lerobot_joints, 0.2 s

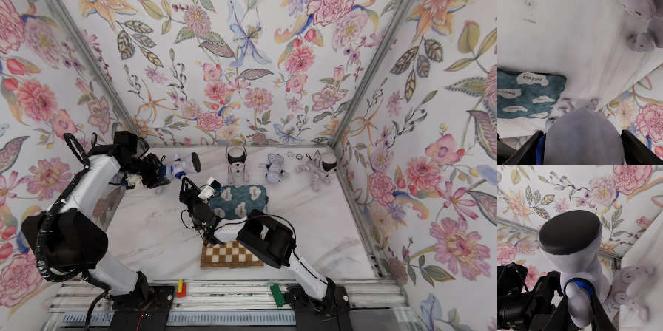R joints 63 134 81 67 35 67, 362 187 202, 88 44 20, 28 -14 -95, 23. L joints 7 100 92 -63 21 -113, 398 289 197, 37 -33 -87, 86 47 19, 77. Camera -52 -59 796, 64 0 -77, 0 -100 0
{"right_j1.pos": 62.7, "right_j2.pos": 133.8, "right_j3.pos": 81.2, "right_j4.pos": 66.6, "right_j5.pos": 34.9, "right_j6.pos": 67.1, "right_grip.pos": 24, "left_j1.pos": 6.9, "left_j2.pos": 99.9, "left_j3.pos": 92.5, "left_j4.pos": -62.7, "left_j5.pos": 21.3, "left_j6.pos": -113.2, "left_grip.pos": 80}

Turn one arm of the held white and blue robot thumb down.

{"right_j1.pos": 62.8, "right_j2.pos": 133.0, "right_j3.pos": 79.4, "right_j4.pos": 65.4, "right_j5.pos": 34.0, "right_j6.pos": 66.7, "right_grip.pos": 13, "left_j1.pos": 6.9, "left_j2.pos": 99.9, "left_j3.pos": 92.2, "left_j4.pos": -62.5, "left_j5.pos": 20.3, "left_j6.pos": -110.2, "left_grip.pos": 37}
